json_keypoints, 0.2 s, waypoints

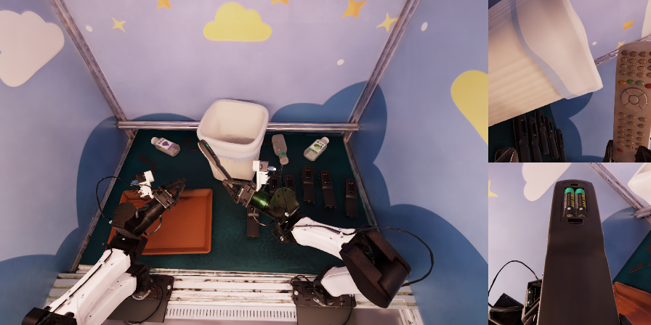R 263 13 286, 44 88 16, 62 -18 -76, 48. L 272 179 253, 79 -61 8, -32 -29 90, 75. Camera -123 -55 895, 61 3 -79, 4 -100 -1
{"right": {"points": [209.8, -92.4, 267.4, 241.8, 19.6, 311.9, 284.3, 7.4, 260.2]}, "left": {"points": [177.2, 252.4, 244.0, 256.8, 165.1, 296.1, 286.9, 193.2, 210.3]}}

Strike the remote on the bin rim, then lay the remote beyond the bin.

{"right": {"points": [220.2, -109.7, 278.9, 261.9, -0.3, 307.5, 280.3, -6.3, 294.2]}, "left": {"points": [189.0, 263.0, 245.5, 269.9, 164.7, 267.4, 296.0, 215.5, 190.8]}}
